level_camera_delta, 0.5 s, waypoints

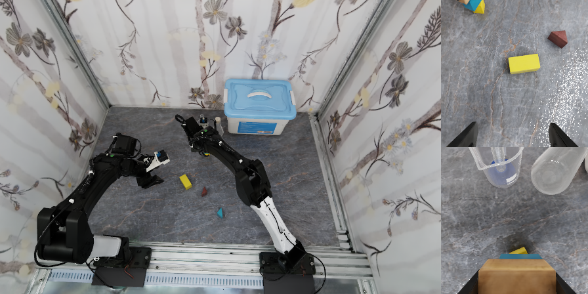R -53 896 583, 3 88 48, 100 -2 -3, 59. L -229 838 409, 52 82 23, 40 1 -92, 67. Camera 974, 2 84 54, 100 -2 0

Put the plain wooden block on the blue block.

R501501500500500500535 L500500500500500500527
